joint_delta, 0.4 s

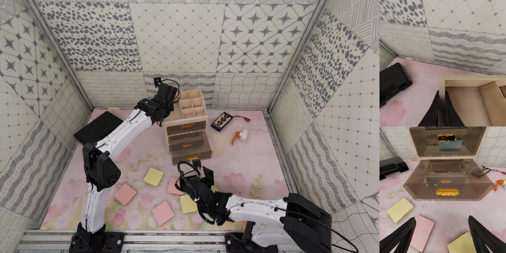R joints 64 71 27 11 45 26, 245 -76 130, 89 21 -41, 22 -97 -3, 93. L joints -34 125 129 -44 -40 -27, 530 79 273, 83 20 -52, 22 -97 -1, 9. Camera -114 -55 872, 64 0 -77, 0 -100 1

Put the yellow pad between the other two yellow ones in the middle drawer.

R742560554108570932500 L498499500500500502494
